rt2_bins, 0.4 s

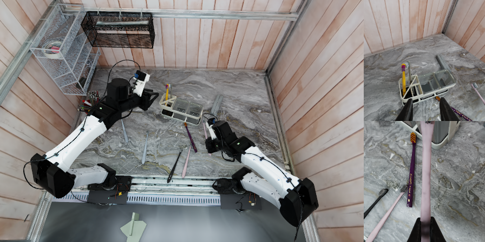R 185 -160 93, 42 38 -82, 38 -90 -21, 12. L 321 93 290, 67 -62 -41, -61 -77 18, 33. Camera -198 -47 961, 50 2 -87, 3 -100 0

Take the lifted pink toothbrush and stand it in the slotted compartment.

0 141 148 158 163 81 137 255 126 111 136 122 140 116 161
